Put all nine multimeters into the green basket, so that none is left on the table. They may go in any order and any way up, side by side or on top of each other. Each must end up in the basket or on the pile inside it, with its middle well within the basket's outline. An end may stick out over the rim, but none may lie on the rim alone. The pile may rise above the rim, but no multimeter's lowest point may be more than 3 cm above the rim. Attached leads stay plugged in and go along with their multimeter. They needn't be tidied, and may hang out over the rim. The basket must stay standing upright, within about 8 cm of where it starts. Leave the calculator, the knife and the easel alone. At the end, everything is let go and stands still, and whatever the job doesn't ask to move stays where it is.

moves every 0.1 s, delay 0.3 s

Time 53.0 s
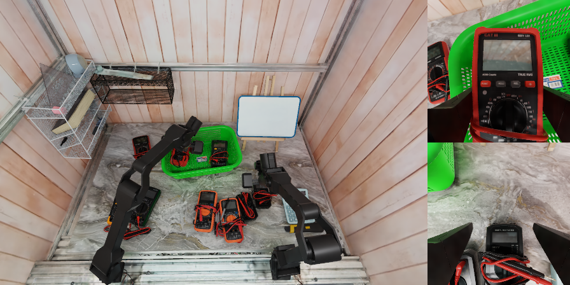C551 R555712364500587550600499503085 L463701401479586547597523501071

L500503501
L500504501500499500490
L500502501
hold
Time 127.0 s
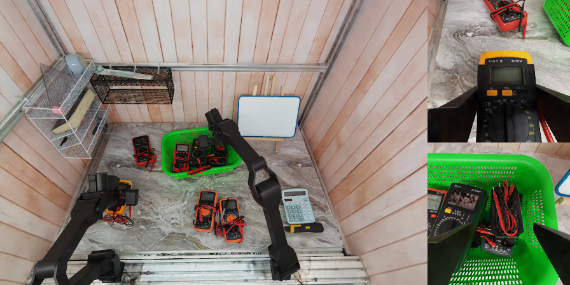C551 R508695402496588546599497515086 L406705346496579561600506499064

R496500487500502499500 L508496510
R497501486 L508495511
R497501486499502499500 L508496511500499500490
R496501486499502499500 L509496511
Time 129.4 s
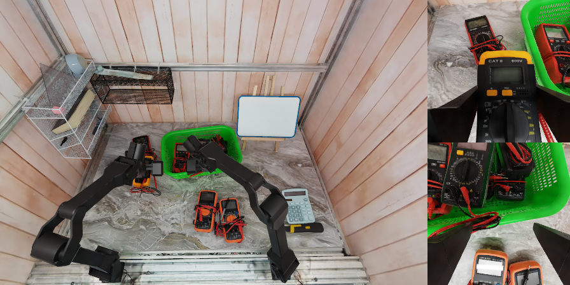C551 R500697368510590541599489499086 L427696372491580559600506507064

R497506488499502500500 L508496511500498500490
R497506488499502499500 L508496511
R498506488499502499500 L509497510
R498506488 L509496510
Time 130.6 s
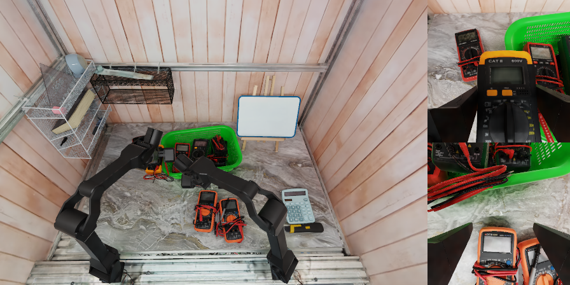C551 R497703355515591538599486493086 L438692384489581558599506511064

R499502497500501500500 L508496511
R499502497 L508497511500499500490
R499502497 L509498510
R499502496 L509499511500498500490
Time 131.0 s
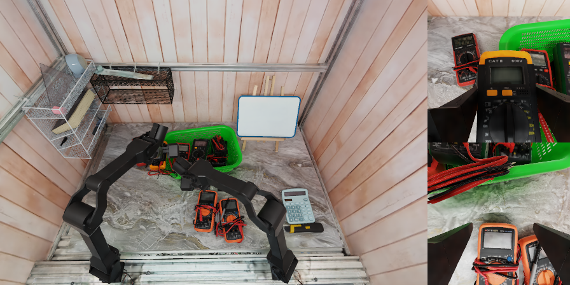C551 R497704353516591538599485493086 L441691388489581558599506511064

R499502496500501500500 L510500511
R499501497 L509500511
R499502496 L509499511
R499502496 L509499510500499500490
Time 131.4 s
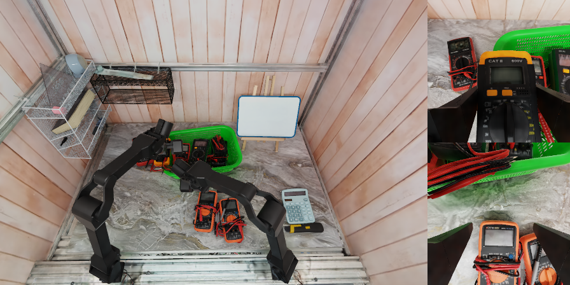C551 R496705352517591537599485492086 L445691393488581558599505513064

R499502496500501499500 L509500510
R499501497 L509500511
R499501497 L509500511500499501490
R499502496 L509499511
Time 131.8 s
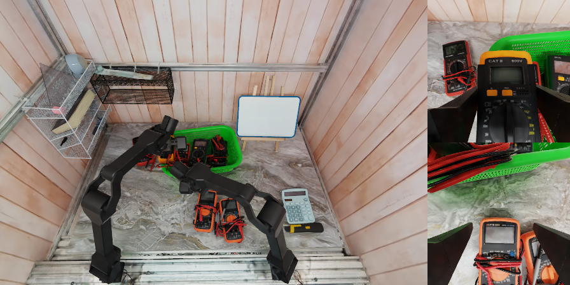C551 R496706350517591537598485491086 L448691397487581557599505514064

R499503496499501500500 L509500510500499500490
R499501498 L505500506
L504501506
L505501508500499500490
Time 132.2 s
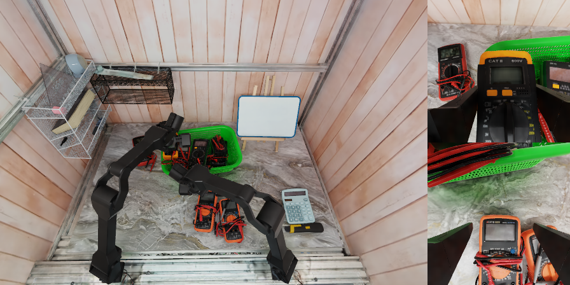C551 R496706348518591537598485490086 L453691402486581557599506515064

L505500507
L505501506
L505501506
L503501505
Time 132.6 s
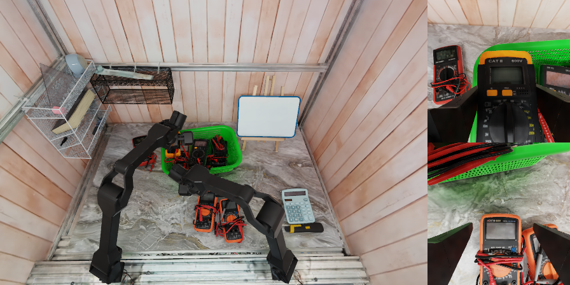C551 R496706348518591537598485490086 L454691404486581557599506516064

L502501503
L502500502500499500490
L503501503
L503501503
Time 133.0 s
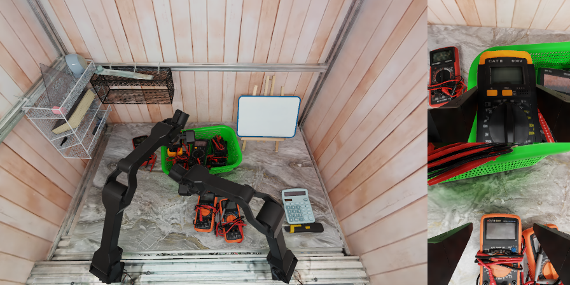C551 R495707348518591537598485490086 L456692406486581557599506516064

L503502503
L502502502
L502502502
L502502502
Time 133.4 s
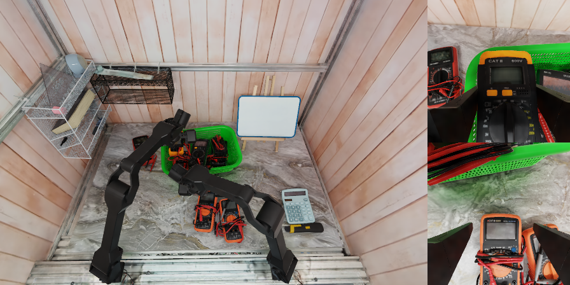C551 R495707348518591537598485490086 L457693407486581556598506517064

L503502503
L502503503
L502502503
L502502503
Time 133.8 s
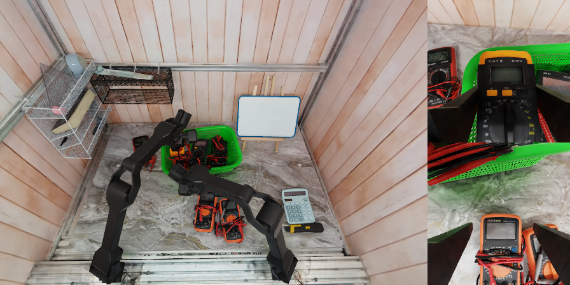C551 R495707348518591537598485490086 L458694408486581556598506517064

L503502503
L503502502499499500490
L502501502
L502501502
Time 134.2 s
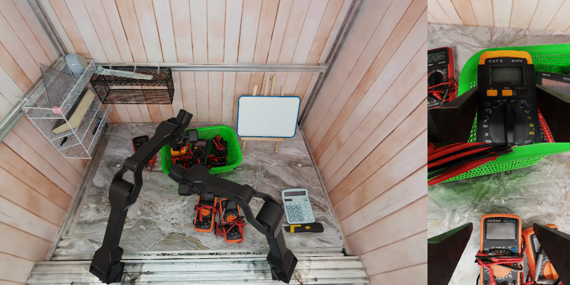C551 R495707348518591537598485490086 L459695409486581556598506517064

L501502501
hold
hold
hold
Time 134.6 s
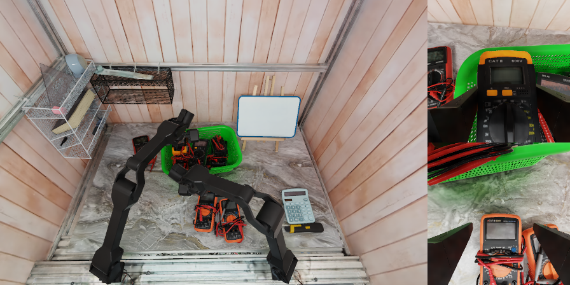C551 R495707348518591537598485490086 L460696410485582556598506518064

R499505498499501500500 L500505500
R496510497497502501500 L500511500499500500490
R498513497497502501500 L500514500498500500490
R499512498 L500513500
R500508499 L500508500498500500490
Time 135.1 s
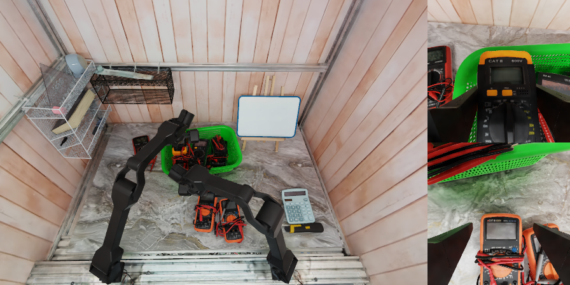C551 R495708348518592536598485489086 L460697410485582555598506518064

R501507500 L500508500
R501508499 L500507500
R502509499 L499509500499500500490
R501508500 L500506500
